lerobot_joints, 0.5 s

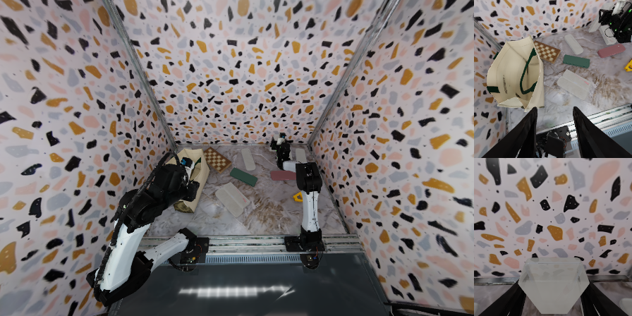R joints 6 135 87 48 9 -1, 653 -252 168, 100 -4 1, -4 -100 2, 69. L joints -32 55 95 -88 -12 -13, 164 241 364, 69 -18 -70, -25 -97 -1, 49. Camera -131 66 885, 64 -2 -77, -1 -100 1
{"right_j1.pos": 6.5, "right_j2.pos": 134.9, "right_j3.pos": 87.1, "right_j4.pos": 47.9, "right_j5.pos": 8.8, "right_j6.pos": -0.8, "right_grip.pos": 73, "left_j1.pos": -32.5, "left_j2.pos": 54.6, "left_j3.pos": 95.1, "left_j4.pos": -87.8, "left_j5.pos": -12.5, "left_j6.pos": -13.0, "left_grip.pos": 52}

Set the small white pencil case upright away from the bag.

{"right_j1.pos": 6.5, "right_j2.pos": 142.3, "right_j3.pos": 84.9, "right_j4.pos": 65.7, "right_j5.pos": 7.5, "right_j6.pos": -1.3, "right_grip.pos": 69, "left_j1.pos": -32.5, "left_j2.pos": 54.6, "left_j3.pos": 95.1, "left_j4.pos": -87.8, "left_j5.pos": -12.5, "left_j6.pos": -13.0, "left_grip.pos": 53}
